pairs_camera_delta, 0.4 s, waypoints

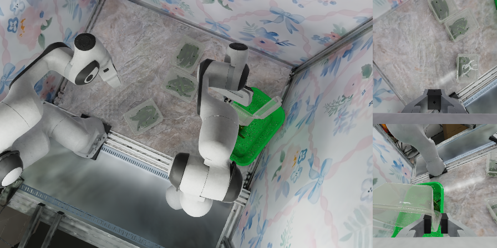R 187 -103 1160, -1 64 77, -78 -48 39, 13. L -341 -238 1144, -1 13 99, 52 85 -11, 0. Camera 1425, -1 -6 -100

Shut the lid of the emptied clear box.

R: position x=-59 y=-46 z=+26 rotation rx=+14.1 ry=+22.7 rz=+26.8 grip=-13 | L: position x=+19 y=+20 z=+5 rotation rx=-2.2 ry=+2.3 rz=+15.8
